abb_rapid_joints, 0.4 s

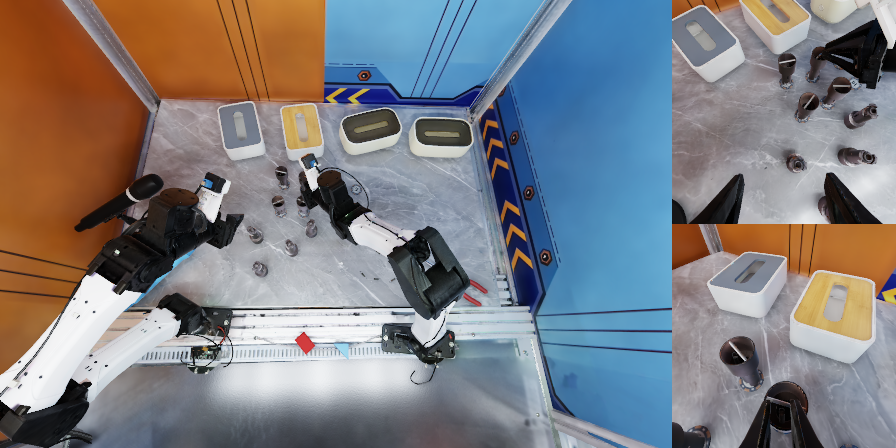R joints 41 114 64 23 0 1, 413 48 106, 68 58 -45, 65 -76 0, 16. L joints -24 50 51 -46 -3 -3, 242 205 214, 66 -24 -71, -34 -94 0, 59. Camera 15 -35 849, 34 -2 -94, 9 -99 5
T_ROB_R: MoveAbsJ [41.1,114.0,63.6,23.1,-0.2,0.7], vmax, fine, tool0;
T_ROB_R: g_MoveTo 15.8;
T_ROB_L: MoveAbsJ [-24.1,49.9,50.6,-46.3,-2.8,-3.3], vmax, fine, tool0;
T_ROB_L: g_MoveTo 59.2;

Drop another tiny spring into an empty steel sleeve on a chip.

T_ROB_R: MoveAbsJ [40.6,109.1,66.3,8.6,0.9,-1.6], vmax, fine, tool0;
T_ROB_R: g_MoveTo 16.0;
T_ROB_L: g_MoveTo 60.1;
